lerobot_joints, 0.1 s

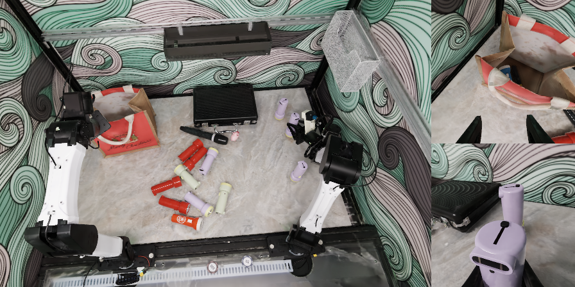R joints -26 125 55 49 -53 -10, 487 -391 72, 86 48 -20, 46 -88 -10, 35. L joints 1 87 97 -62 -16 -30, 380 358 302, 60 29 -75, 55 -82 13, 46. Camera -111 -27 979, 50 -2 -87, -7 -100 -2
{"right_j1.pos": -26.3, "right_j2.pos": 124.5, "right_j3.pos": 54.9, "right_j4.pos": 49.1, "right_j5.pos": -53.1, "right_j6.pos": -10.3, "right_grip.pos": 38, "left_j1.pos": 0.7, "left_j2.pos": 86.8, "left_j3.pos": 96.5, "left_j4.pos": -61.5, "left_j5.pos": -16.4, "left_j6.pos": -30.2, "left_grip.pos": 50}

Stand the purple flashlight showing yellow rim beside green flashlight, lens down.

{"right_j1.pos": -27.6, "right_j2.pos": 130.0, "right_j3.pos": 58.7, "right_j4.pos": 65.1, "right_j5.pos": -57.3, "right_j6.pos": -4.5, "right_grip.pos": 0, "left_j1.pos": 0.7, "left_j2.pos": 86.8, "left_j3.pos": 96.5, "left_j4.pos": -61.5, "left_j5.pos": -16.4, "left_j6.pos": -30.2, "left_grip.pos": 49}
